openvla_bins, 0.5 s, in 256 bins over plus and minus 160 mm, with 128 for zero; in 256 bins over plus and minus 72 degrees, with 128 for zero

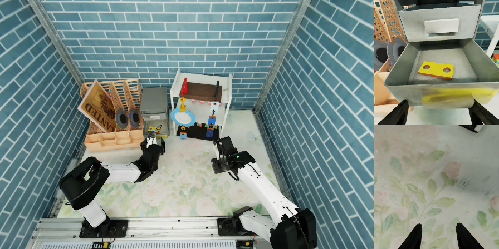R 152 195 822, -11 27 96, 97 -20 17, 45. L -179 82 916, -10 -58 81, 99 -4 10, 76. Camera 894, 1 -64 -77

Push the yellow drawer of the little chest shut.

128 128 128 128 128 128 122 122 85 164 128 128 127 211
